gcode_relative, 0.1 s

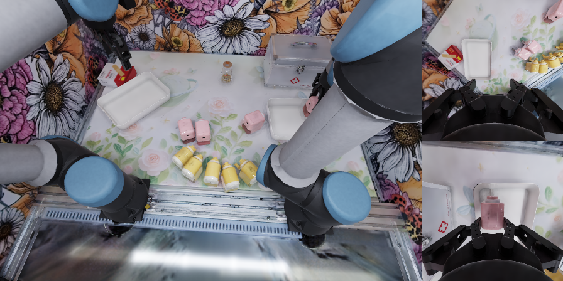R 399 -366 85, 1 0 -100, -100 -7 -1, 51. L 330 304 304, -1 3 -100, -66 -75 -1, 85. Camera -120 10 689, 47 3 -88, 7 -100 0

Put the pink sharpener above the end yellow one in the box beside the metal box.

T1 G91 G1 X0.2 Y-0.1 Z-1.1 A0.0 B0.0 C0.0 S10.6
